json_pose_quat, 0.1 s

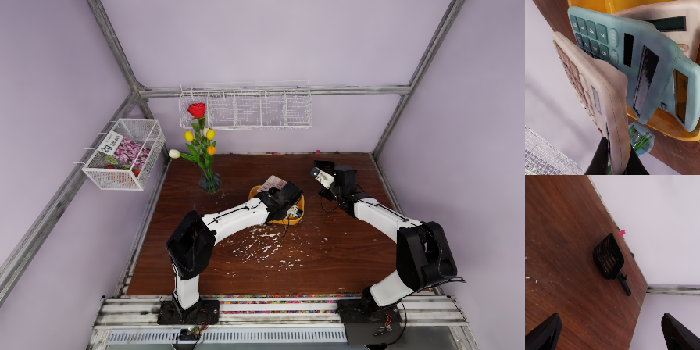R 455 -234 160, 84 -5 -54, 44 -52 73, 92. L 371 21 152, 74 8 -67, -63 43 -64, 14. Camera -121 55 886, 64 0 -77, -1 -100 0
{"right": {"position": [0.455, -0.234, 0.160], "rotation": [0.253, 0.771, 0.418, 0.408], "gripper": 0.092}, "left": {"position": [0.371, 0.021, 0.152], "rotation": [0.364, -0.500, 0.764, -0.183], "gripper": 0.014}}

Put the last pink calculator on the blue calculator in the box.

{"right": {"rotation": [0.253, 0.771, 0.418, 0.407], "gripper": 0.091}, "left": {"position": [0.380, 0.006, 0.161], "rotation": [0.359, -0.505, 0.756, -0.212], "gripper": 0.000}}
